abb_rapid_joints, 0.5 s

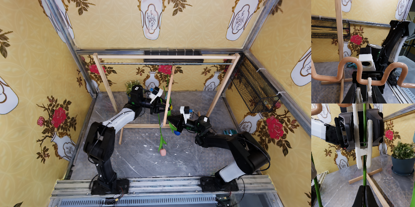R joints 25 90 31 67 -45 18, 303 -32 238, 35 93 9, 92 -33 -20, 4. L joints -24 103 75 26 80 -4, 323 -21 319, -25 -97 -1, -96 25 10, 24. Camera -129 62 894, 64 -2 -77, -2 -100 1
T_ROB_R: MoveAbsJ [25.3,90.1,31.3,66.8,-44.7,18.2], vmax, fine, tool0;
T_ROB_R: g_MoveTo 3.6;
T_ROB_L: MoveAbsJ [-24.2,103.2,75.2,25.7,80.1,-3.9], vmax, fine, tool0;
T_ROB_L: g_MoveTo 23.8;

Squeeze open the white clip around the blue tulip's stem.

T_ROB_R: MoveAbsJ [25.2,88.9,30.8,66.4,-45.0,18.1], vmax, fine, tool0;
T_ROB_R: g_MoveTo 0.0;
T_ROB_L: g_MoveTo 23.5;
